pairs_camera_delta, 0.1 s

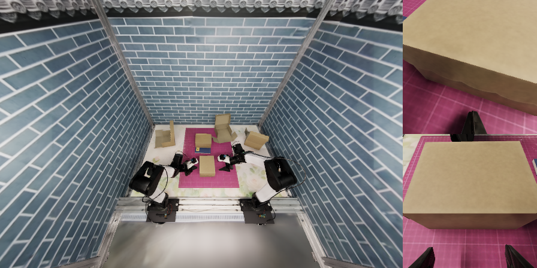R 144 241 872, -81 41 43, -4 -76 65, 71. L -48 270 897, 78 17 60, 33 71 -63, 1. Camera 884, 1 -64 -76

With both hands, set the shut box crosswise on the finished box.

R: position x=-5 y=-1 z=+15 rotation rx=+3.1 ry=-2.5 rz=+3.3 grip=+1 | L: position x=+3 y=-11 z=+3 rotation rx=+1.4 ry=-1.0 rz=-0.4 grip=+1
